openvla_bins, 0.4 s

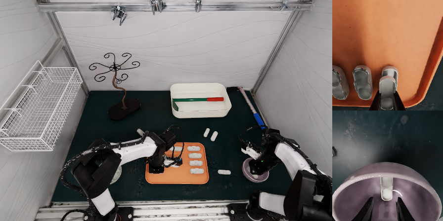R 421 283 825, -1 65 76, 89 -34 30, 33. L -44 280 845, -1 64 77, 2 77 -64, 18. Camera 865, 1 -65 -76

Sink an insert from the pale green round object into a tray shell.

127 134 135 128 128 128 89 128 129 129 128 128 128 33
